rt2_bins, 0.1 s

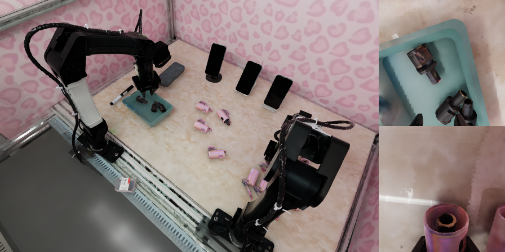R 282 -312 20, 1 0 -100, 1 -100 0, 31. L 274 269 81, -1 12 -99, 87 -48 -7, 28. Camera -169 -224 733, 49 31 -81, 53 -84 0

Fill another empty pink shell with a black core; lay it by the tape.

0 128 128 128 128 128 128 255 128 128 128 128 128 128 174
